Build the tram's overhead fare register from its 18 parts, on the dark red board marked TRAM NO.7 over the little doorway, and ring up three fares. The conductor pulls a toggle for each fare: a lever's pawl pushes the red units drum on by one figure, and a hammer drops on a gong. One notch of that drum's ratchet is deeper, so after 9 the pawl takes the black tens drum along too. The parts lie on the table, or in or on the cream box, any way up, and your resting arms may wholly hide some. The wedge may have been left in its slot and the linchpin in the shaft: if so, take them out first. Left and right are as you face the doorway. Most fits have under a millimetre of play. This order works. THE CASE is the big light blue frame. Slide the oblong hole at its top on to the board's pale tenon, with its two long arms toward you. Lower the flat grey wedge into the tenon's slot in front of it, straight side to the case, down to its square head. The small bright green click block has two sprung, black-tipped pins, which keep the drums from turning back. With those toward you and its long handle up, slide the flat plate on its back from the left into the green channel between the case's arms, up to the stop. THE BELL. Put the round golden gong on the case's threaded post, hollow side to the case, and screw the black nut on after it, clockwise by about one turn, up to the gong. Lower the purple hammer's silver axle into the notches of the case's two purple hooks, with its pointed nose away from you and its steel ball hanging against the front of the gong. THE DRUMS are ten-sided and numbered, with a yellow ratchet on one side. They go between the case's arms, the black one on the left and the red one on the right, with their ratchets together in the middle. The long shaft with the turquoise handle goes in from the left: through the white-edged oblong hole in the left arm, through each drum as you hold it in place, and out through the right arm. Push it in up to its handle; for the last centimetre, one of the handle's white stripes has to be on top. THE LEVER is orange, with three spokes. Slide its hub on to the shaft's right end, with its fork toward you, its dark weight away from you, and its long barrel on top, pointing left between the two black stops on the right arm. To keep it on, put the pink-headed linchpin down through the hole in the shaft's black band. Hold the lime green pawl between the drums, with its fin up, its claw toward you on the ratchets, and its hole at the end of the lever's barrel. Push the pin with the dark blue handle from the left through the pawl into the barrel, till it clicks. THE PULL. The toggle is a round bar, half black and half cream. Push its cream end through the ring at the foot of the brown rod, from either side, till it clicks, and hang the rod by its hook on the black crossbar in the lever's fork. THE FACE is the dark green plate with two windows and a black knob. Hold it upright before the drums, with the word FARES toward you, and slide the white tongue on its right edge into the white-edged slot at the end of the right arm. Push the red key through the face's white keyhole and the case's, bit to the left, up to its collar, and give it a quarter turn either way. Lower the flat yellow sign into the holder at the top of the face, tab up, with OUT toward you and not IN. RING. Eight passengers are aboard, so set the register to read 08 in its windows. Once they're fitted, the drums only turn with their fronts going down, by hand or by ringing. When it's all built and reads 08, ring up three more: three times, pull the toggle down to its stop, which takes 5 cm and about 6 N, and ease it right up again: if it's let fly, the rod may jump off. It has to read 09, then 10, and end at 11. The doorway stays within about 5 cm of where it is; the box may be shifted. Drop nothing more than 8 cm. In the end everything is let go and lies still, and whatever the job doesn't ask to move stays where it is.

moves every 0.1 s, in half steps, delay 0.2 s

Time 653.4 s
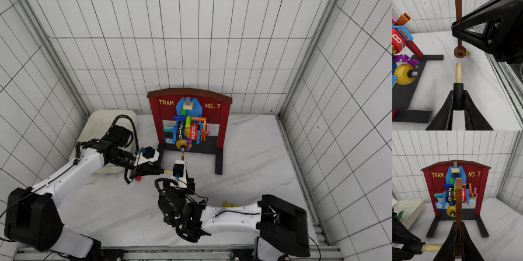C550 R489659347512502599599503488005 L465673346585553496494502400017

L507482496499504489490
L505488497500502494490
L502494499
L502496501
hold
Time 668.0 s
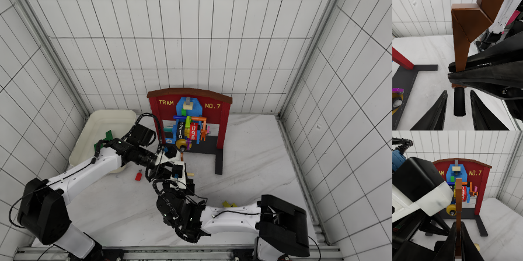C550 R488660346511503599599500489005 L484671344584552488488496401040

R498494499
R498496499
R498496499
hold
hold
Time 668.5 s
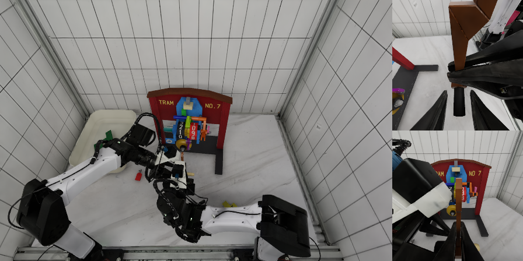C550 R488659346511503599599502489005 L483671344584552488488497401040

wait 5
L484492504
L469482508500498500500
L453474518500490500500
L446466529502482499500
R508510517 L470478533502472499500
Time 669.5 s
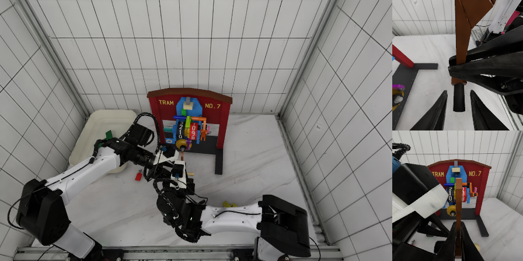C550 R488659346511502599599502489005 L481671345584553489490495401040

R514520531 L494494538500466500500
R527534551502498499495 L508512540496464501500
R535550562503494497495 L510522546495462503500
R532554563502492494495 L512518545498466501500
R531552561504490495495 L512512545502466501500
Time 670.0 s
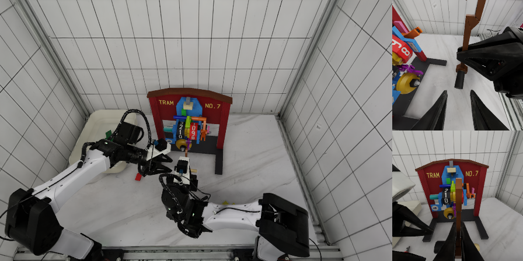C550 R493660351514502599599504486005 L476668349586552502506494400040

R528548556505488495495 L511506543504468499500
R527544545505488495495 L508504540504470499500
R523536537505488495495 L508504540504472499500
R519526528507488496495 L506504537504474501500
R514526523505488495495 L507504533504476501500
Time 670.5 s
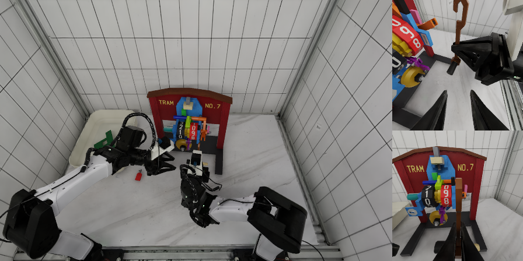C550 R502667362516500599599503484005 L478671353584552513521491403040

R505530520504490495495 L505506533504476501500
R497532518502490494495 L504508532504478501500
R494532515500490494495 L502506530506480502500
R495528509500492494495 L504504530506480502500
R495524505500492494495 L504506530506478502500
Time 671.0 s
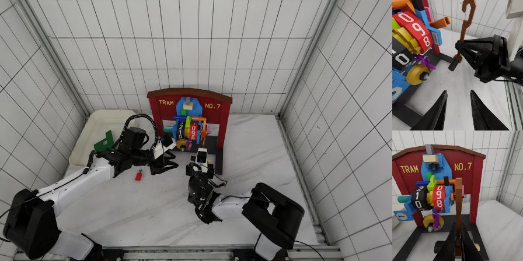C550 R506669367513497599599505487005 L480672357582552523533489406040

R495526503498494493495 L504506530504478501500
R496528501498494491495 L502508530504480501500
R498528501496496491495 L502506530504480501500
R498528501496496491495 L503508528506482502500
R498522501498496493495 L502510523506486502500
